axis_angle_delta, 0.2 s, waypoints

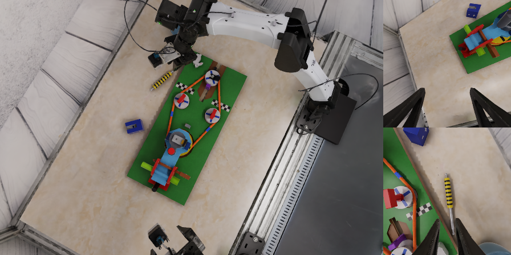R 520 -184 85, 20 40 -89, 89 -46 -1, 29. L 274 292 213, 54 -5 -84, -39 -90 -21, 79. Camera 318 72 845, 6 -12 -99, -89 -46 0

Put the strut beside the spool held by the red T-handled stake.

right position: 0.4 0.4 -1.1; rotation: 0.37 -0.21 0.91 6.6; gripper: 2.9
left position: 0.0 0.0 0.0; gripper: 8.0
